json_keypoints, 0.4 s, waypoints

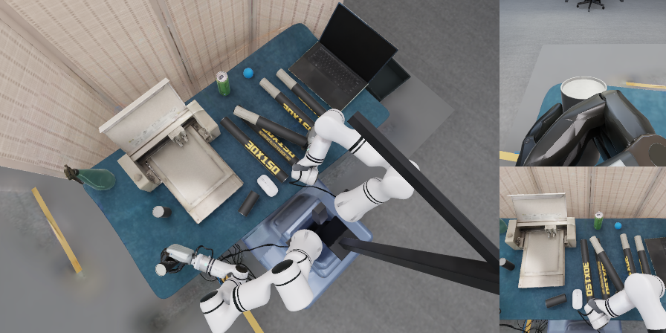R 291 -217 106, 42 32 -85, 41 -90 -14, 48, tips -27 92 121, -37 132 138, -36 83 85, -46 84 66, -63 80 59. L 271 568 129, -4 84 -55, 100 5 0, 47, tips 7 91 121, 21 130 144, 23 80 81, 36 84 68, 53 80 60. Camera 188 199 1258, 15 -13 -98, -65 -76 0
{"right": {"points": [240.4, -254.9, 208.2, 277.0, -186.2, 110.7, 304.3, -247.3, 101.4], "thumb": [-26.8, 92.2, 121.0], "index": [-37.4, 131.8, 138.4], "middle": [-36.3, 83.4, 84.6], "ring": [-46.3, 84.3, 66.0], "little": [-63.0, 80.1, 58.7]}, "left": {"points": [276.6, 467.6, 194.5, 304.8, 569.7, 128.9, 237.8, 566.3, 129.2], "thumb": [7.0, 90.6, 121.4], "index": [21.2, 130.1, 143.7], "middle": [22.7, 80.0, 81.0], "ring": [35.7, 83.7, 67.6], "little": [52.9, 80.2, 60.4]}}

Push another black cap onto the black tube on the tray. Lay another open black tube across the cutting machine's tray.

{"right": {"points": [289.4, -223.2, 205.3, 289.8, -140.4, 115.7, 320.4, -168.5, 100.7], "thumb": [-26.8, 92.1, 121.0]}, "left": {"points": [317.0, 498.8, 206.3, 335.7, 561.3, 103.2, 292.1, 559.7, 103.6], "thumb": [7.1, 90.5, 121.5]}}
